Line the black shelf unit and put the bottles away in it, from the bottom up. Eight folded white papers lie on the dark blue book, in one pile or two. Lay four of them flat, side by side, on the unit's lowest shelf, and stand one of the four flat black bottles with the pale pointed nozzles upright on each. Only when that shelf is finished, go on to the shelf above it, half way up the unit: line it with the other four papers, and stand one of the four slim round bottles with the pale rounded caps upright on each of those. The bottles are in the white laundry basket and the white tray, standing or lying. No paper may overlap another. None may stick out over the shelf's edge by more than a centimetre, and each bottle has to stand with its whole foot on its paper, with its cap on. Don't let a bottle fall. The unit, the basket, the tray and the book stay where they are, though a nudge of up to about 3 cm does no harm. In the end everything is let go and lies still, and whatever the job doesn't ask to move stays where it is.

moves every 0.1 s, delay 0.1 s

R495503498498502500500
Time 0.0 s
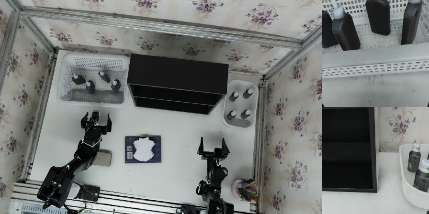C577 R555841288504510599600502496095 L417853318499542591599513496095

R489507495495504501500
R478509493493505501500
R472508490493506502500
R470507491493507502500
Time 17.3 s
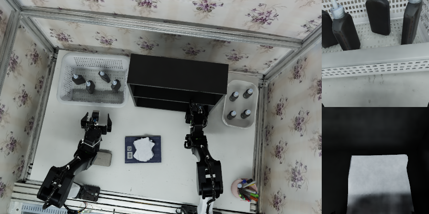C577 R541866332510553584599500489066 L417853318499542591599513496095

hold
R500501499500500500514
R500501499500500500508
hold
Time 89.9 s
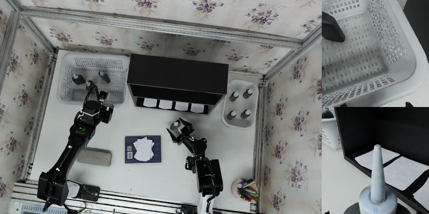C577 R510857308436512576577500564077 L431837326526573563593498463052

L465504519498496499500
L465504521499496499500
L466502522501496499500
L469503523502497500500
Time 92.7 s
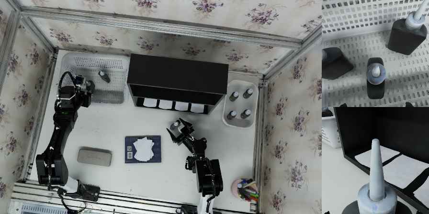C577 R510857308436513576577500564077 L402845346516571569597500477052

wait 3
R500500500501500501495
R500500500501500501495
R500500500501500500491
R500500500500500500491
R500500500500500500491
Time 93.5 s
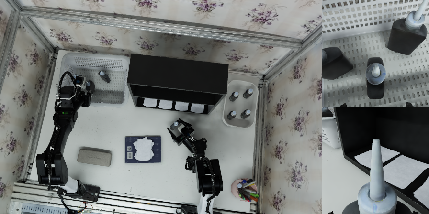C577 R510857308436513576577500564068 L402845346516571569597500477052

R500500500500500500491
R500500500500500500491
R500500500500500500491
R500500500500500500491
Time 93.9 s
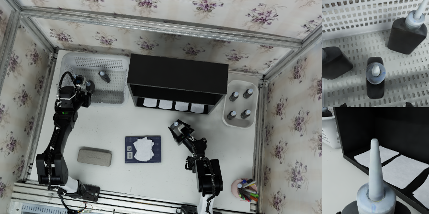C577 R510857308437513577577500564055 L402845346516571568597500477052

R500500500500500500491
R500500500500500500495
R500500500500500500495
R501489500501500500495
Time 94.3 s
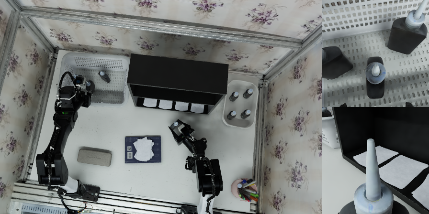C577 R510857308437513577577500563053 L402845346516571568597500477052

R502478501501501500506
R510473500502509500500
R518468499504518501500
R527469498505524501500
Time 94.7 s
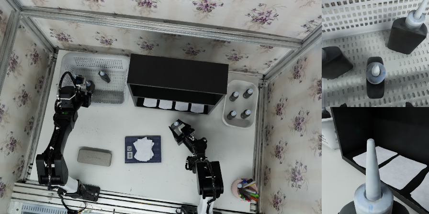C577 R511855308440514578579500561053 L402845346516571568597500477052

R533472500505527502500
R540472502506529502500
R544471503507531502500
R545472501507531502500
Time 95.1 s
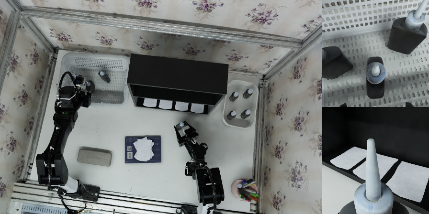C577 R519853307460516590591500540053 L402845346516571568597500477052

R544472501507531502500
R533473500508523501500
R531477501506522501500
R529482501505521501500
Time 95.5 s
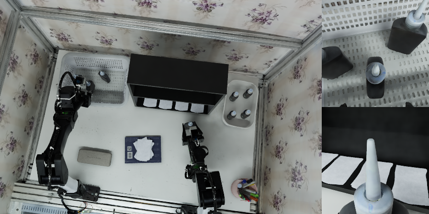C577 R530851308485516598599499516053 L402845346516571568597500477052

R524483500504517501500
R521484503504517502500
R518484506504517502500
R514483507505514502500
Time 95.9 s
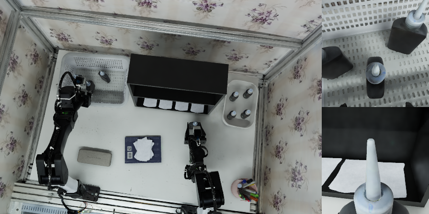C577 R536852308500517598600498500053 L402845346516571568597500477052

R512482509506510501500
R511485509505507501500
R509489510504505501500
R508492511504504501500
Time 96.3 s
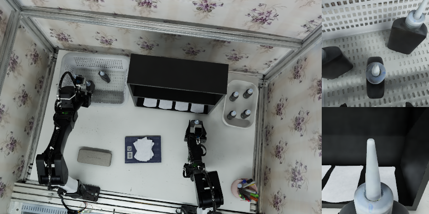C577 R537850310508516598600499492053 L402845346516571568597500477052

R509494510503503501500
R508493508503503501500
R507490506504502501500
R506489504504502501500
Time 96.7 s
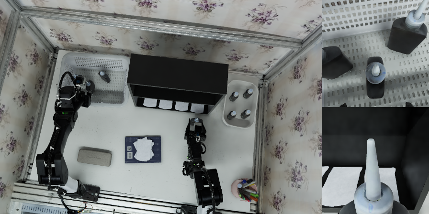C577 R537851313509516598600499491053 L402845346516571568597500477052

R506489503504502501500
R505489503504502501500
R505489503504502501500
R505490503504502501500
R504491502503502501500
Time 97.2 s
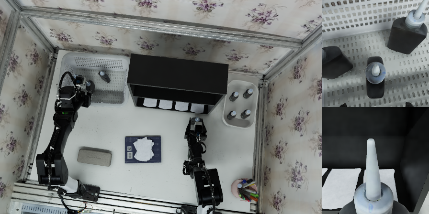C577 R538851313510515598600499490053 L402845346516571568597500477052

R502492501503501500500
R501493501
R500493501
R500494500
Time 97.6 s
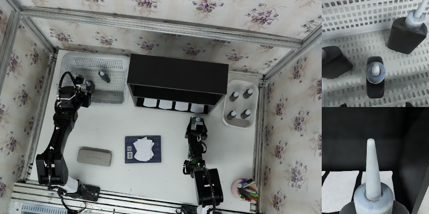C577 R539850313511514598599499489053 L402845346516571568597500477052

R500496500
R500497500
R500498500
hold
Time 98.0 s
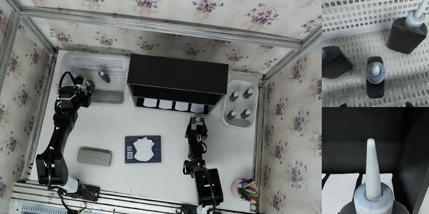C577 R539849314511513599599500489053 L402845346516571568597500477052

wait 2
R500500506
R501500512
R502502522
R503509528497499500500
R503519531494499500500
